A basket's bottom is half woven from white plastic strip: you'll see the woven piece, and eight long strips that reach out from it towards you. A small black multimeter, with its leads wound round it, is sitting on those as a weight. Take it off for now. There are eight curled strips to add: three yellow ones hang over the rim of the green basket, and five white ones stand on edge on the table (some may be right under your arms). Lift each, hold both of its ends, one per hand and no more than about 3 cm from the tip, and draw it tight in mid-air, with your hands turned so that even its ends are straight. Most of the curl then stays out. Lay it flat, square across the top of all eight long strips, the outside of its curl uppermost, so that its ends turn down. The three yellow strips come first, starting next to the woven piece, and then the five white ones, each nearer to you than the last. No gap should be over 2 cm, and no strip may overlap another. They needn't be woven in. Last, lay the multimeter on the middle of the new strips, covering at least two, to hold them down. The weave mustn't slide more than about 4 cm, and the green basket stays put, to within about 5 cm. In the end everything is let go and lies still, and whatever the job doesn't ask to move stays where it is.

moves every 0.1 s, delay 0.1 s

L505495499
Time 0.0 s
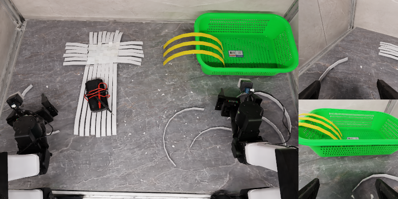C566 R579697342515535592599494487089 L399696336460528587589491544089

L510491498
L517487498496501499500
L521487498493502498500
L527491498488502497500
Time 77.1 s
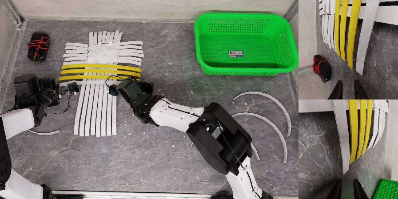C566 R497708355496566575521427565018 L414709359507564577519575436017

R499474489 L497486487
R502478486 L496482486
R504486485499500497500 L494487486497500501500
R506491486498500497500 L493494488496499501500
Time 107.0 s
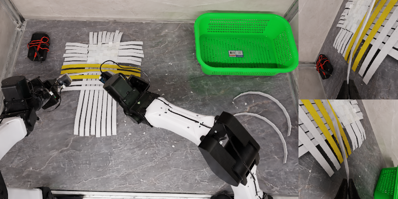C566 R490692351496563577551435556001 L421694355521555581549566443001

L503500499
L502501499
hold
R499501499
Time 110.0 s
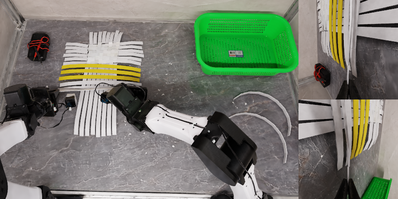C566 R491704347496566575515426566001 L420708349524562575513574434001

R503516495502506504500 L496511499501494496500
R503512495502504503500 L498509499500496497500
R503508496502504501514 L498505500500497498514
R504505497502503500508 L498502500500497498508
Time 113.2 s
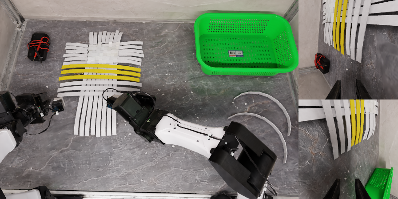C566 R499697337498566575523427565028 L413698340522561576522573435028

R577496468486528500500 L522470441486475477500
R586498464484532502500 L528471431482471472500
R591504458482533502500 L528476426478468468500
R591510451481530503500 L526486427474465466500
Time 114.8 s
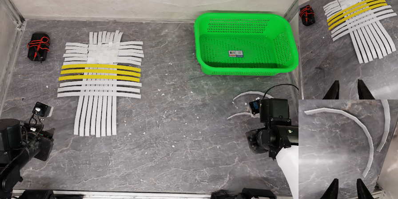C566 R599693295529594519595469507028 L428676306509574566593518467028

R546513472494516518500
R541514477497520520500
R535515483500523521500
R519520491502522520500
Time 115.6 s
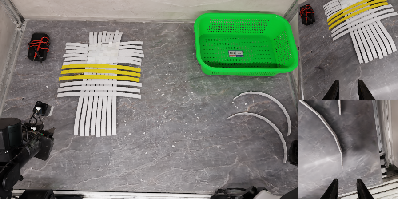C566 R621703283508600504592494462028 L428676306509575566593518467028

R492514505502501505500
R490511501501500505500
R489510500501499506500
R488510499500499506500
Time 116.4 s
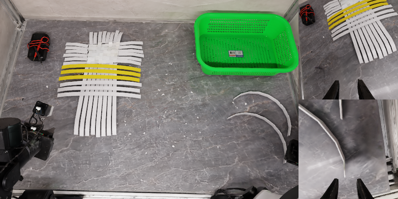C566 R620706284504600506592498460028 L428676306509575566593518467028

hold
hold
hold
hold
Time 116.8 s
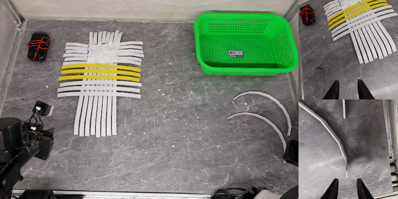C566 R619706285503600506592500460028 L428676306509574566593518467028

R500506502
R500512504500498500500
R499517505
R500519506500497500500
R502514506
R503510506
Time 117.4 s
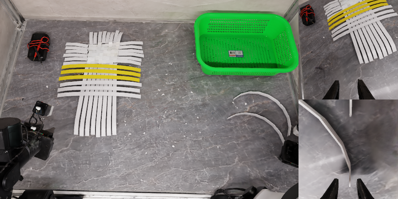C566 R618712285501600504593501463028 L428676306509574566593518467028

R504505503502500498492
R504503500501501498492
R503502500501501499486
R503501499500501499491
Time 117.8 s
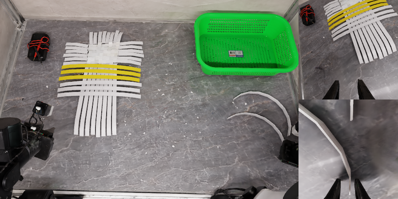C566 R619713286502600506593500463016 L428676306509574566593518467028

R502501499500501500495
R502501499
R502501499
R502501499
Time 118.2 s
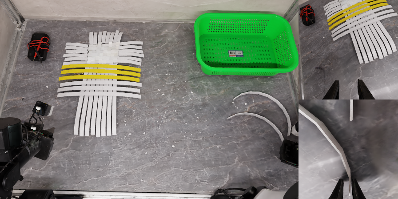C566 R619713286501600505593501463012 L428676306509574566593518467028

R502500500500500499488
R502500500500500499488
hold
hold
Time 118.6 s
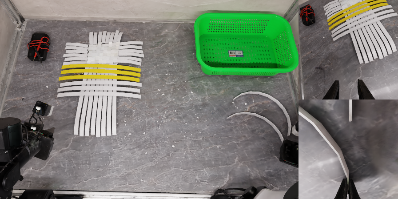C566 R619713286502600506593500463001 L428676306509574566593518467028

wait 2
R498485503501499499500
R495471507502498498500
R475461513507491497500
R456455519511485495500
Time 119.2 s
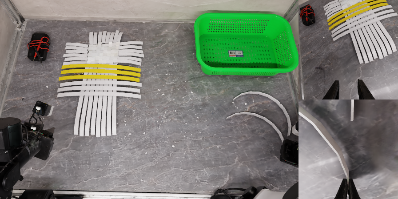C566 R618709288504600508594499466001 L428676306509574566593518467028

R439459522513483496500 L506500502500501501500
R431468521511485498500 L511500503
R431474526511488499500 L528500508
R434474532513490498500 L540500512501497501500
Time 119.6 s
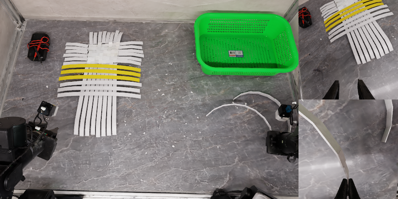C566 R598696298507597525599496491001 L433677306512575565590519462028

R437477533513493497500 L557500518502494500500
R439478535513496497500 L562499523503489499500
R440479538514497497500 L565497528504485498500
R441478542517497497500 L567495531505484497500
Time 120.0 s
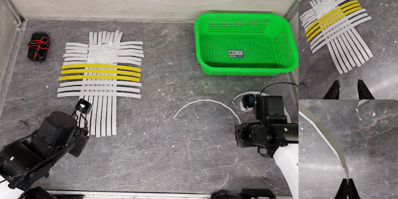C566 R574693305502595532599494510001 L458680310515579560586519453028

R441480544519495496500 L570495532506485496500
R440481545521494496500 L572494531507487495500
R446482545523491496500 L562500529506489495500
R452483543525488497500 L550508527505491497500
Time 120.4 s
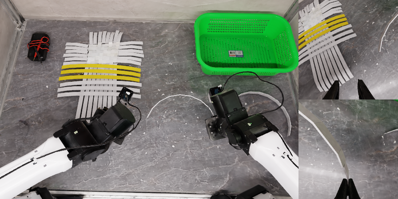C566 R554692314501590543596487525001 L485681319513577562589518459028

R470484535523491498500 L523514522504492498500
R482486527520492499500 L504516518503493500500
R493490518514496499500 L494511511503494500500
R496491512510498499500 L492508507502495501500
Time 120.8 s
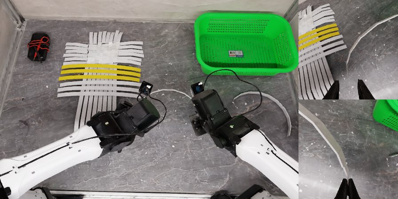C566 R547692320498583555593481531001 L493683324514575564591516462028

R496488510508499500500 L489510504501495503500
R496489508507500501500 L487512502500496504500
R497490507506500501500 L486512502500496505500
R497490506506500501500 L486513502499496505500
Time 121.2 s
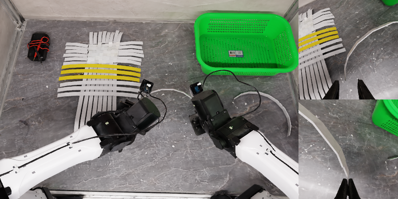C566 R546691321498582558593480532001 L493683324515574566592515463028

R498491505505500501500 L488510501499496504500
R498493503504501501500 L492507500499497503500
R499495502 L495504499
R500498501 L497502499
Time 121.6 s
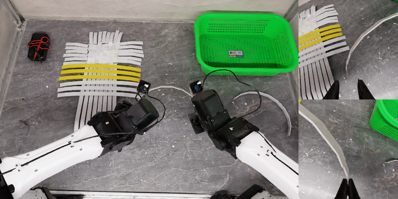C566 R546689322498579561593479531001 L491685325510574566592517466028

L497502498
L498502498
L499501499
hold
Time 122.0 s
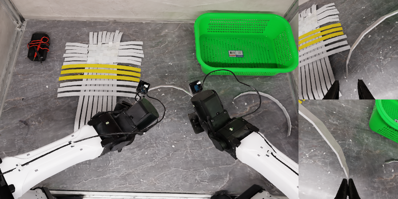C566 R546689322498579562593478531001 L490686325509575566592518466028

hold
hold
hold
L500506502501501499500
L500512505502501499500
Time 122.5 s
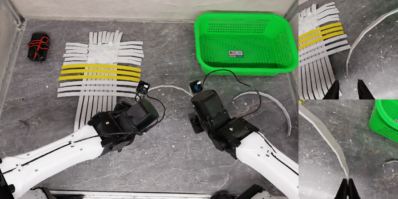C566 R546689322498579562593479531001 L490686325509575565592518466028

L500518509503502498500
L503518513505502496500
L506515515506503494500
L509512514507503493500
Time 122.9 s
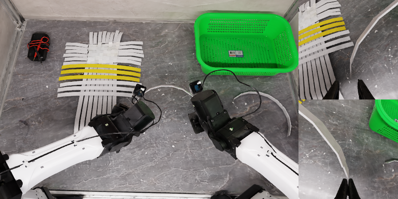C566 R546689322498579562593479530001 L486694326507575566592520468028

L512505512506503493500
L513500510506503493500
L513495509505503494492
L511494507504503495492
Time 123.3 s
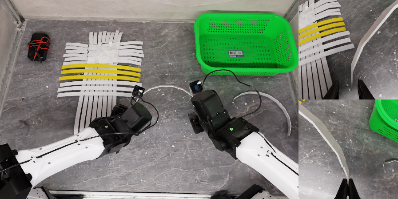C566 R546689322498579562593479530001 L487697328509572568593518468027

L509494505502502496486
L508495503502502497491
L507496502501502497495
L507496502501502497500
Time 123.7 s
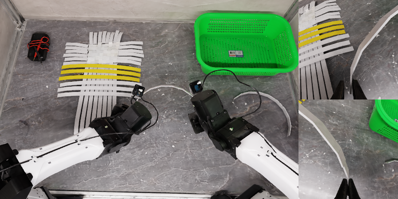C566 R546689322498579562593479530001 L488697329511571570593518468012

L507496502501502497500
L507497502501502498500
L505497502501502498488
L504498501501502499488
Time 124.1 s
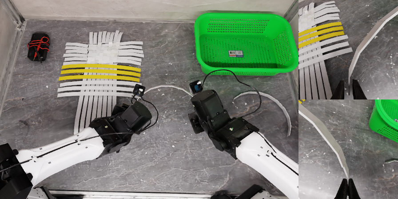C566 R546689322498579562593479530001 L489696330513570570593516467002

L502498501
L502499500
L502499500
hold
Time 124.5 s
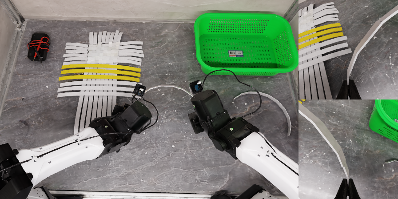C566 R546689322498579562593479530001 L489696330513570570593516466001

R491499505501496496500 L490495503502503503500
R483497511502493493500 L479492506504507506500
R462494522504488489500 L451488514506511512500
R444489532507485486500 L430482520508513516500
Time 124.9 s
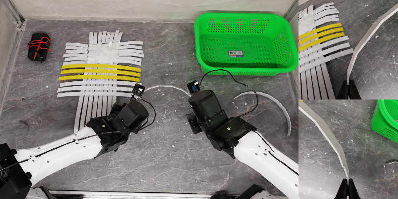C566 R542689324498579561590475535001 L483697332513570570590521462001

R434487536508485485500 L418478527509514518500
R433488536509486484500 L419479529508516519500
R434488537510488484500 L421484528507518520500
R434489536510488484500 L422488526505520520500
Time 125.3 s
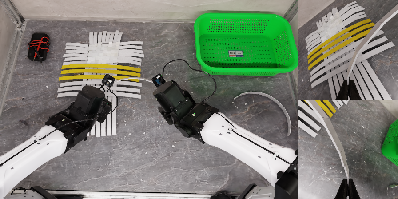C566 R518687334496576565579462548001 L454690342508566575583537458001

R433490535511487483500 L422492523504521522500
R433490535511486482500 L422494522504522524500
R446501526512485481500 L437503513504522525500
R460512517513484480500 L453511507504522526500
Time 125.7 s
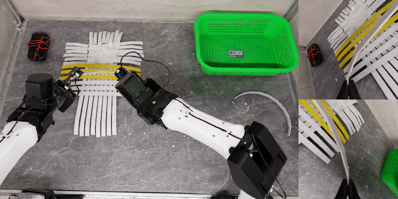C566 R498686343496571570567450554001 L429689349507564576570552450001

R480519505510489485500 L478518500503518519500
R489519502508494490500 L491523494501512512500
R495514502505497495500 L499517494500507507500
R495508503504498497500 L499509498500503504500
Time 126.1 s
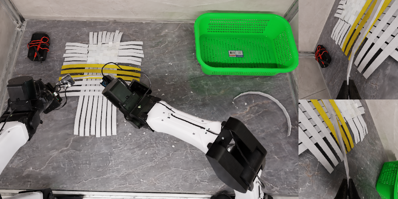C566 R492691344498566575553437557001 L421695349508564576550564442001

R494504504504499498500 L499502500
R494504503503499499500 L499502500
R494505502 L499503498
R494506502 L499504497
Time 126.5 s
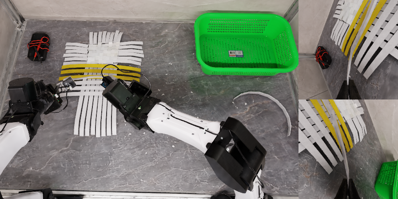C566 R492691345498565576553436556001 L421694349508562578548566442001

R494506501 L499504497
R495505500 L500504497
R497503499 L502502498
L503501498
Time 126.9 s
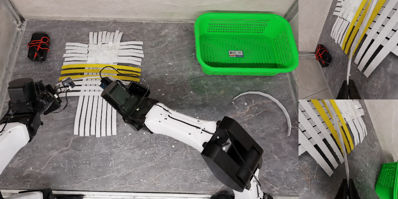C566 R490692345498564577552435556001 L420695349506563577549566443001

L503501499
L502501499
L502501499
R509500498499488482500 L495503497500513516500
R519501497499476463500 L489506496501525534500
R547509496494475445500 L466506494498522547500
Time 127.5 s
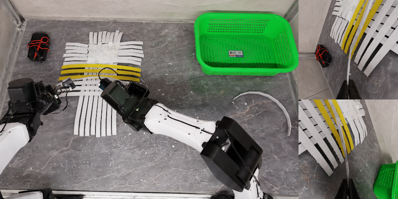C566 R491692345498564577539430559001 L419696348506564577537570439001

R575516496491480434500 L445503494497513554500
R602512495490495434500 L422494492497493549500
R630509495491510433500 L399487489498473544500
R628506496494517443500 L399484492502465535500
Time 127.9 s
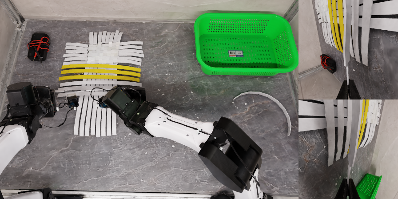C566 R492696343499566575497425566001 L418700345506567574496574433001

R626505497496521448500 L401482493504461529500
R625506496498525452500 L401482493506458525500
R625507496498527455500 L401481493507456522500
R588510498500523473500 L433488499507467511500
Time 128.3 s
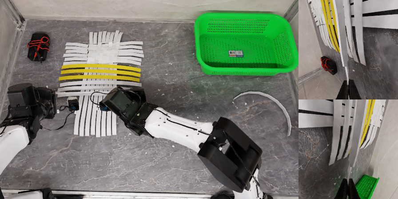C566 R492697342499566575495425566001 L418701345506567574494574433001

R551512500501518490500 L464495505506479501500
R534514499501516499500 L477501504506483495500
R517515498502514507500 L490506504506488491500
R511519496502513509500 L494511501505489490500
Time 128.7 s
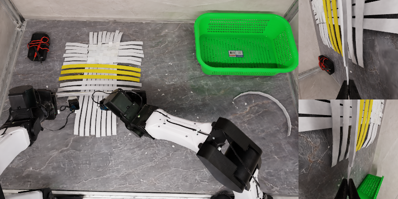C566 R492699342498565576504424565001 L418703345507567574502574433001

R504521494501512510500 L498512501505490489500
R503522494501510509500 L499511501505492491500
R503520495500508507500 L500510501504494492500
R503516495500506505500 L501506502504496494500
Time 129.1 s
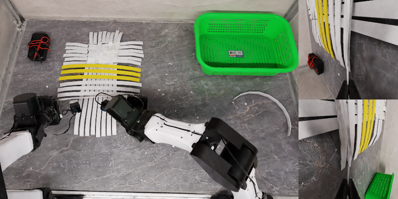C566 R492706339498565576516425564001 L419711341507567574515573433001

R502512497500504504500 L501504503504497496500
R503507498500503502514 L501499504504499497514
R503505498500502501508 L501497504503499498508
R511499501500503501511 L494494506504500499511
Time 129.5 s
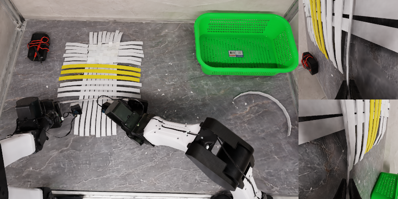C566 R492708339498565576519426564010 L419713341508567574517572433011

R519496503500503502500 L487493508504499500500
R525494499500503501508 L482491501503499500508
R525487495500503502500 L481490495502500500500
R530469488499505504500 L499474488501499498500
